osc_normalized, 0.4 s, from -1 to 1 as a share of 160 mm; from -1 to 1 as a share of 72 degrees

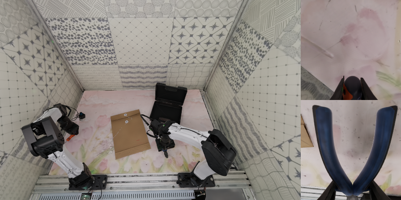R 166 -136 68, -4 -3 -100, 22 -98 2, 53. L 286 466 62, -3 -2 -100, -51 -86 3, 25. Camera -110 -42 874, 64 -1 -77, -2 -100 0

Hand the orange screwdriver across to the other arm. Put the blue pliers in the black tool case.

[0.003, 0.002, 0.008, 0.003, 0.001, -0.001, 0.74, 0.002, 0.003, 0.006, 0.002, -0.002, -0.001, 1.00]
